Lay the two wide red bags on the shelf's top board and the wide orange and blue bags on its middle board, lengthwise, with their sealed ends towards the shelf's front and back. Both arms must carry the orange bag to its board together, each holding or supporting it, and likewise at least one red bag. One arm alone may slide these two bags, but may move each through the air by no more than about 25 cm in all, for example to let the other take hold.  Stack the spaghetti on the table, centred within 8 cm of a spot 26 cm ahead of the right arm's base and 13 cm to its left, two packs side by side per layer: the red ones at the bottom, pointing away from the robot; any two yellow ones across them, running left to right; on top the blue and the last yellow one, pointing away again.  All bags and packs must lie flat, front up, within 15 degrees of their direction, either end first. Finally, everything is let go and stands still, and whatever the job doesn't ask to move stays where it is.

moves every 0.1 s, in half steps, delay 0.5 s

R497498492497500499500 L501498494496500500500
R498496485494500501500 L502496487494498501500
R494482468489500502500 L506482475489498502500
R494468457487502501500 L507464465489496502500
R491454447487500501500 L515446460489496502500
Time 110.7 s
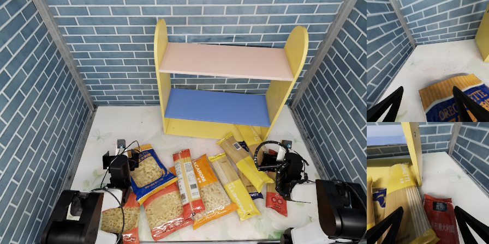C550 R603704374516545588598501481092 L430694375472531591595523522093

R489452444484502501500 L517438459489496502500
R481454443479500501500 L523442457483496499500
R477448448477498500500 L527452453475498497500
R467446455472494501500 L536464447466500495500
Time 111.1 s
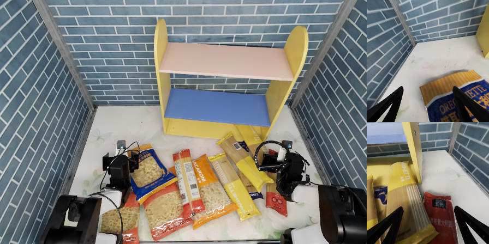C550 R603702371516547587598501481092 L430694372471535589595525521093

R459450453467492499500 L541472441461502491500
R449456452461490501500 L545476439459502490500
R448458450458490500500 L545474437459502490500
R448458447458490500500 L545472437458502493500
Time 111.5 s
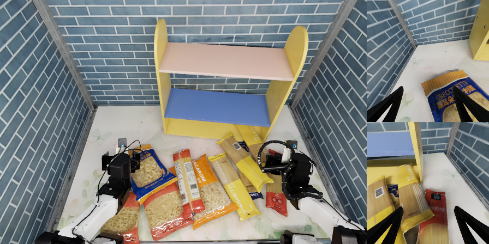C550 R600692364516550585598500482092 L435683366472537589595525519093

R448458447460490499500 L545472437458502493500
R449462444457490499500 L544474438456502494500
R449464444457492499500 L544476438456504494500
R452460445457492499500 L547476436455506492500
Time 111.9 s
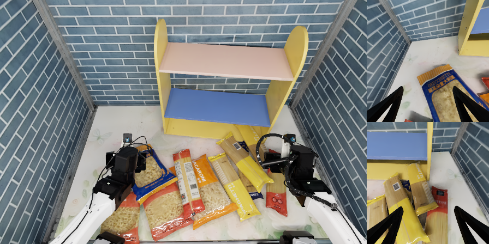C550 R593681359510559580599498489092 L444675361479551584597522511093

R454458444458492498500 L550476433454506491500
R454456444458492498500 L552476432454508491500
R453456442457490496500 L551476431454508491500
R452454450463490497500 L551474431454508491500
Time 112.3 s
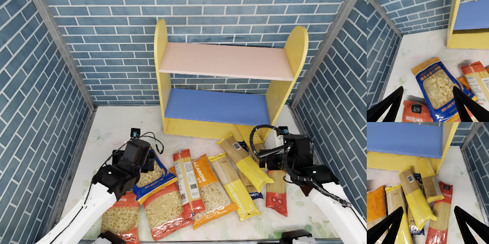C550 R583671355503571570600497499092 L454668354486565575598518502093

R452452457466490498500 L552472432455510492500
R460460466474492500500 L551470442460508492500
R467468473481492500500 L548472449465508493500
R484486475485496498500 L533478458474506495500
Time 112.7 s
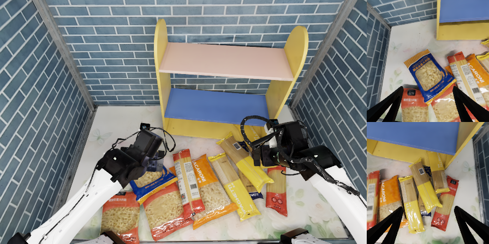C550 R572662350497582557600498508092 L465661348494578563599512494093

R492494476487498498500 L522484467480504498500
R500498481490500499500 L506494472486502500500
R499498484493500500500 L499498479489500502500
R499496487 L496500482491500501500
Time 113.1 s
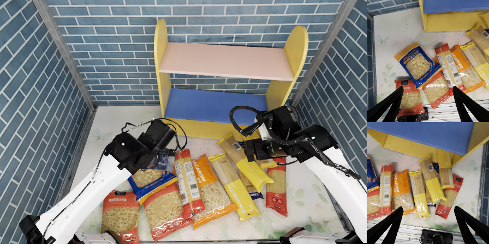C550 R564654348494588547599499516092 L476655342503587549599505486093

R498494489 L496500486494500501500
R497496492 L497498488
R500500496 L496498490
R501502497 L497498492
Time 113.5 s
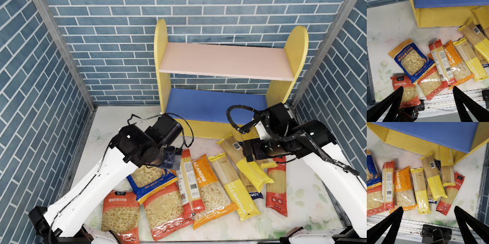C550 R562653346494590543599499517092 L480652340506590543599501483093

L499498494
hold
hold
hold
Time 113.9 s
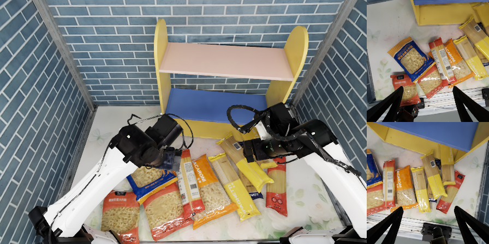C550 R562652345494590542599499517092 L480652339506591541599501483093

hold
hold
L516510507501494494500
L530522510500488488500
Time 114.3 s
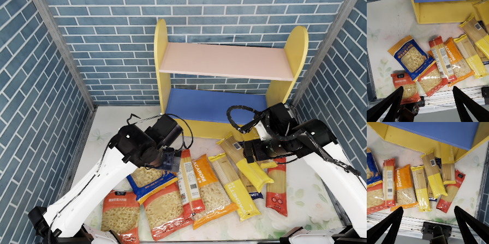C550 R562652345494591541599499517092 L480652338506591540599501483093

L559554515498476478500
L583586519494468471500
L600620513489462467500
L610638507487458463500
L592638492487460471500
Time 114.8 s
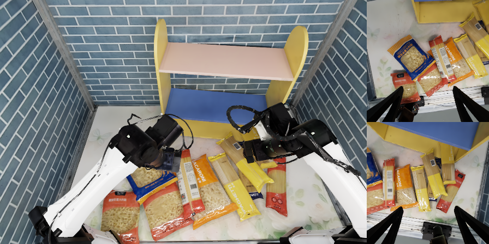C550 R562652345494591541599499517092 L480652338506591540599500484093

L575628484485464476500
L550594486489474483500
L530570488493480488500
L518540496497488492500
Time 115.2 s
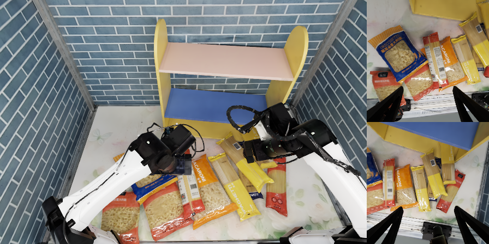C550 R562652345494591541599499517092 L490667337509593535600491498093

L509522499500492496500
L504514500
L499514498
L496514498
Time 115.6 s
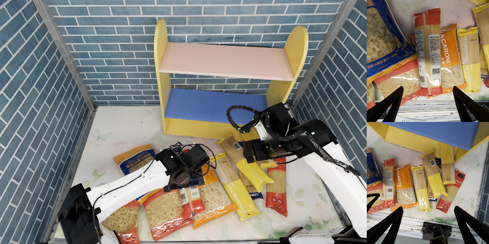C550 R562652345494591541599499517092 L500686334511595529598485513093

L496514498
L496512498
L497508499
L498504501
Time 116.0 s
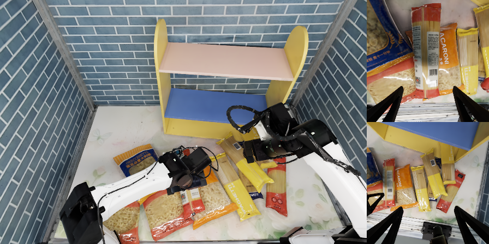C550 R562652345494591541599499517092 L502689334513595529597482517093

hold
hold
hold
L502506503502500499500
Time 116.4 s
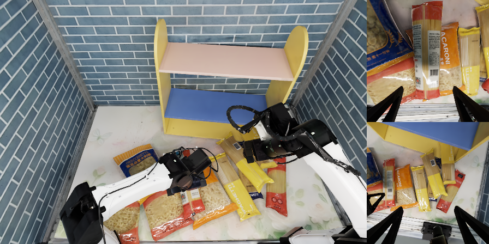C550 R562652345494591541599499517092 L502690333512595529597482518093

L505514508
L511530517502500496500
L516542525503500493500
L517554527503500493500
L517560532504500495500
L515558531
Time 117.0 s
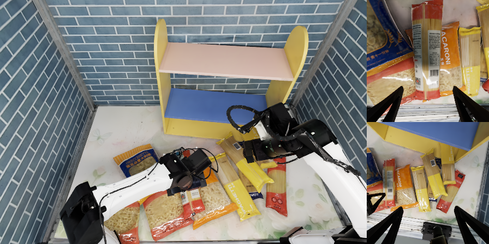C550 R562652345493591541599499517092 L502691333512595529597482518093

L512556528502502496500
L506544522501502497500
L506534517502502499500
L504518514
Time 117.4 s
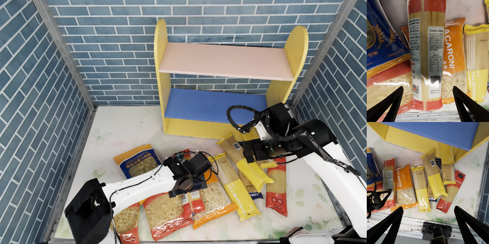C550 R562652345493591541599499517092 L503699335512595528597482518093

L498516508
L496510505498502501492
L495508503498502501492
L497506502498502501484
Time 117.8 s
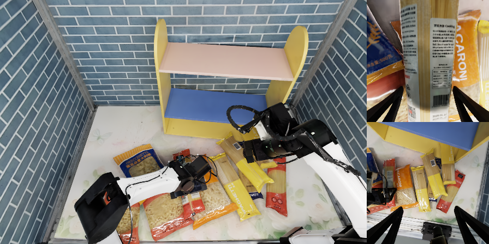C550 R562652345493591541599499517092 L504708338512595529597483519093

L499502503499502498484
L502500503499502498484
L504498502499502498484
L504498502499502498484
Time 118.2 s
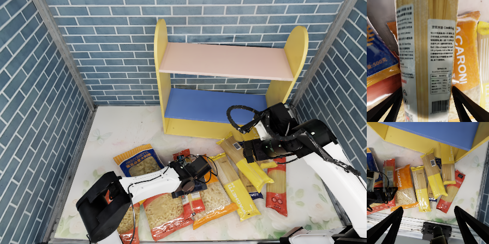C550 R562652345493591541599499517092 L504709338512595529597482519088

L504498502499502498492
L504498502499502498492
L504498502499502498492
L504498502
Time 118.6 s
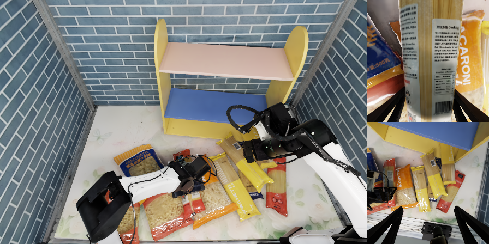C550 R562652345493591541599499517092 L504710338511595529597483519080

L504498502
L504498502
L504498502
L504498502
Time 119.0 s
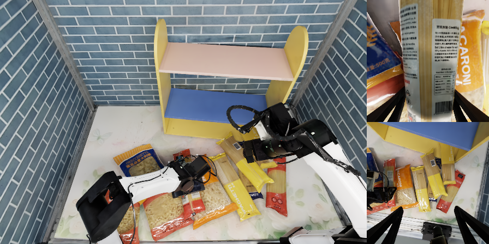C550 R562652345493591541599499517092 L504710338511595529597483519079

L504498502
L500486500
L495476496499500503490
L490446492496500505490
L486416490496500505490
L473396502499502503490
L463382520508504497490
L423394539513506499490
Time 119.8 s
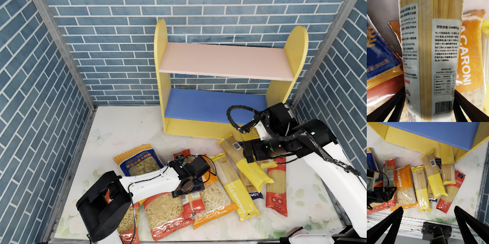C550 R562652345493591541599499517092 L504710338511595528597483518079

L391404544516508499490
L364424549515510502490
L347446545513512506490
L341464540511514510490
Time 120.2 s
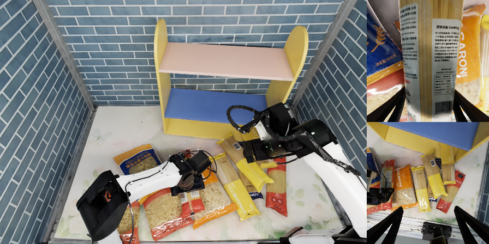C550 R562652345493591541599499517092 L502704337508597521598488517079

L344468540509514511490
L350464543511514510490
L354460548514514508490
L354458548514514508490
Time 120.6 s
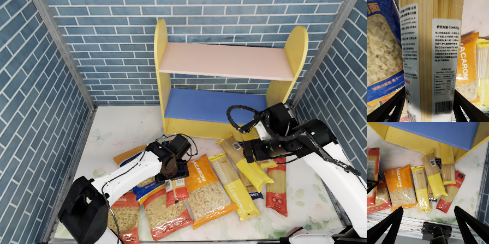C550 R562652345493591541599499517092 L485695346509597522598487516079

L356456552515514509490
L356456561515512509490
L360458566514512510490
L357460565514508510490
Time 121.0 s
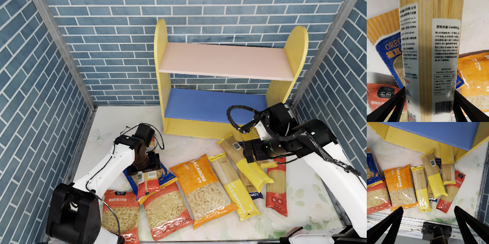C550 R562652345493591541599499517092 L458695353504598519598492517079

L357460565515506512490
L377470560516502511490
L397482557516502511490
L433506551520502509490
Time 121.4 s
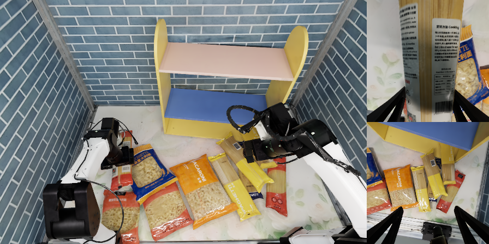C550 R562652345493591541599499517092 L432694359501598519598495517079

L457522552523502511490
L479536546525502510490
L492550533521500508490
L499552524517500504490
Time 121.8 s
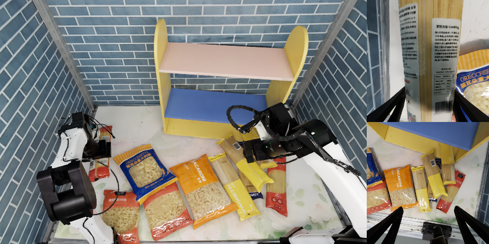C550 R562652345493591541599499517092 L408696367498598518598499519079

L499546522515498505490
L501528525517498504490
L501514525518496506490
L505506520512496504490
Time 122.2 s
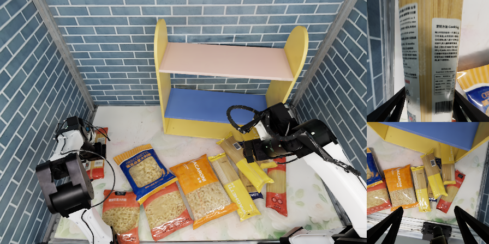C550 R562652345493591541599499517092 L402705370496598520599500517079

L507504512508496502490
L505498508507496503490
L506494506506496501490
L506492506506496501490
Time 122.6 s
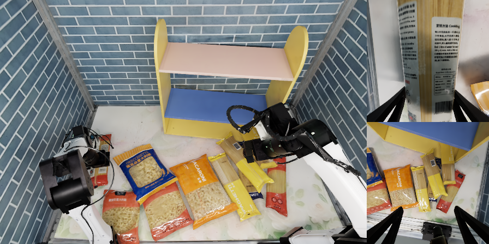C550 R562652345493591541599499517092 L402716369497598520599500516079

L506492506506496501490
L506492506506496501490
L506492506504496502490
L505492504
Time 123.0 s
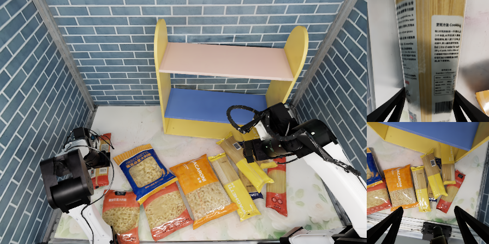C550 R562652345493591541599499517092 L402718370496597522599500516079

L505492504
L505492504
L505492504
L505492504
L504492502
L503492501
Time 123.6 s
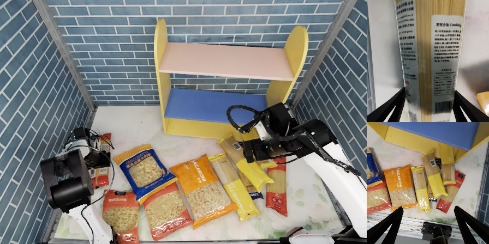C550 R562652345493591541599499517092 L402718370495597522599501516079

L501492502
L501492502
L501492502
L501492502
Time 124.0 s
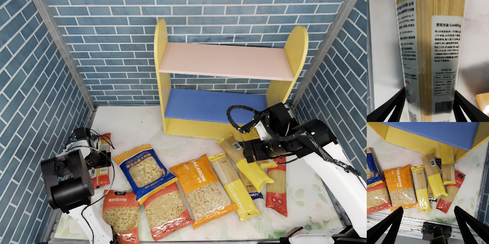C550 R562652345493591541599499517092 L402718370494597523598501518079

L501492502
L500492500502502499514
L498494501502500499514
L496494500501500502510
L493506497
L494510494
L494504494497500502500
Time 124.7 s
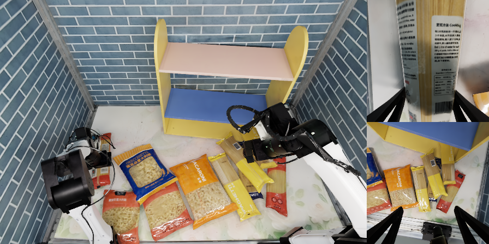C550 R562652345493591541599499517092 L403718370495597523598501518080

L494486494502500503500
L494468494506500506500
L494444494512498509500
L496430493517498508500
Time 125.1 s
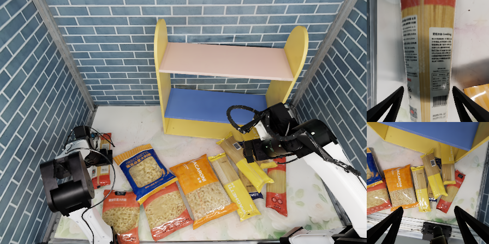C550 R562652345493591541599499517092 L403715371495596527598500518091

L502434485514498508500
L510442478511496507500
L537462453499492503492
L565476434490488499492
L603488408479484497484
L624494388472478494484
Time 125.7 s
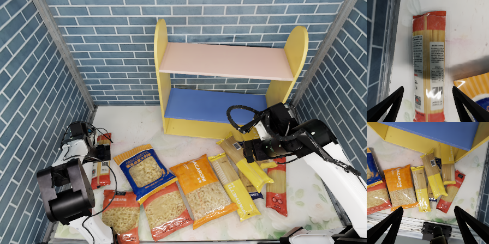C550 R562652345493591541599499517092 L403704373491592537598502518091

L636496378469474496484
L636496373469472496484
L633494380470470497484
L627494386473466498485
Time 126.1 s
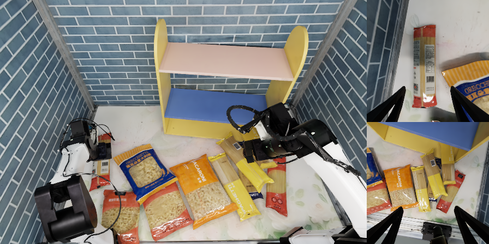C550 R562652345493591541599499517092 L410694369490590543598503518081

L628494402476466499492
L630484424482464502500
L635484449486464504500
L639496463486462508500
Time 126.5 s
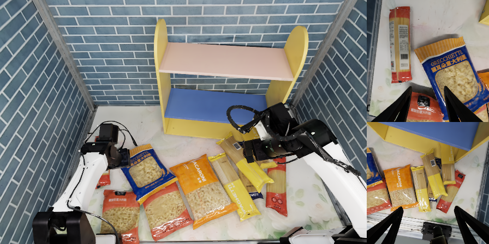C550 R562652345493591541599499517092 L437688355494593537598500517056

L638512461489462512500
L638518457493462516500
L631526442498462515500
L626530434503464517500
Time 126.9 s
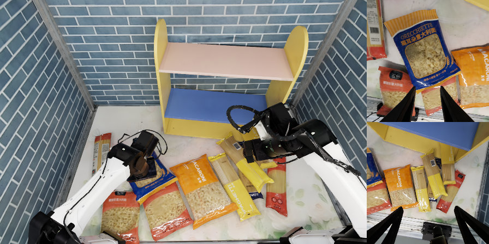C550 R562652345493591541599499517092 L465684341499596529598496520046

L612540414504468518500
L605544404507472519500
L588548403510476520500
L574548407512482519500
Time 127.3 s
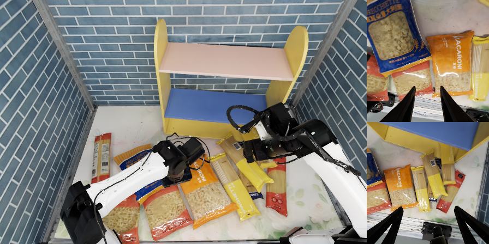C550 R562652345493591541599499517092 L495683334498597524596496527046

L546542434512484519500
L523536457511488517500
L497526488509488518500
L479522508510488520500
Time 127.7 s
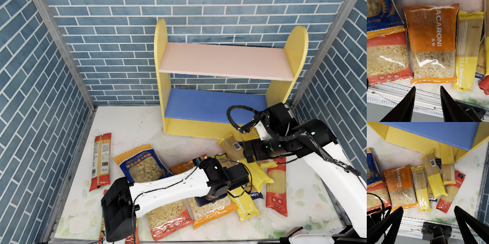C550 R562652345493591541599499517092 L521687318497597524595495532046

L473520514508492521500
L472522515508494521500
L472522515507494519500
L473522514507496519500
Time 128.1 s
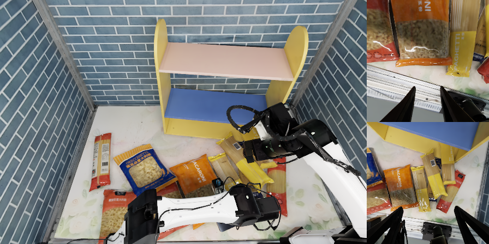C550 R562652345493591541599499517092 L534691304497597525594494534046

L476520510506496517500
L482512509503498512500
L489504505503498508500
L495498503
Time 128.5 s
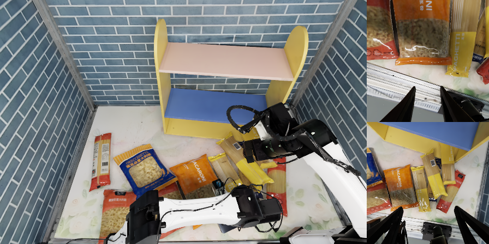C550 R562652345493591541599499517092 L534691304496596526593494536046

hold
hold
hold
hold
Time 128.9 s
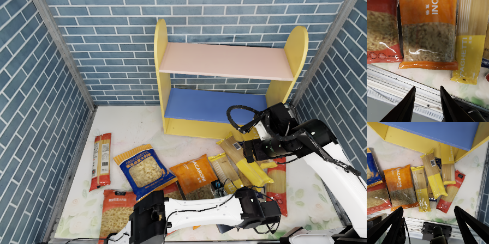C550 R562652345493591541599499517092 L532694305488595528593500537046

L507512500491502494500
L512522500485504488500
L517544501471506480500
L522558498457510473500
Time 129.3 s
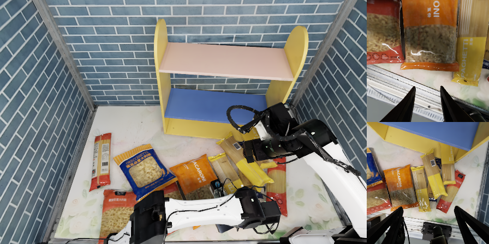C550 R562652345493591541599499517092 L531694305487595529593501538046

L517562504455510469500
L512556509459508469500
L509546504470506474500
L512536497476506477500
L516520488486508481500
L514512484491508485500
